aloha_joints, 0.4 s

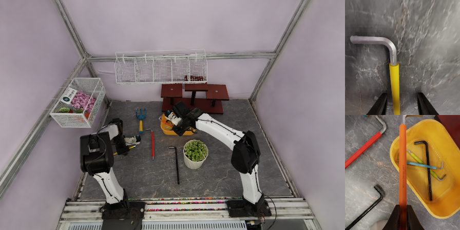R joints 42 120 108 -52 3 -12, 385 31 149, 36 27 -89, 77 -63 12, 11. L joints 10 109 66 -47 -1 76, 320 362 13, -1 1 -100, -92 -40 0, 44. Camera -109 59 884, 63 0 -78, -1 -100 -1
[0.172, 1.896, 1.149, -0.818, -0.016, 1.319, 0.48, 0.727, 2.086, 1.881, -0.903, 0.052, -0.205, 0.12]

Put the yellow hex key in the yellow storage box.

[0.172, 1.896, 1.149, -0.818, -0.016, 1.319, 0.48, 0.585, 2.121, 1.910, -0.824, -0.104, -0.473, 0.00]
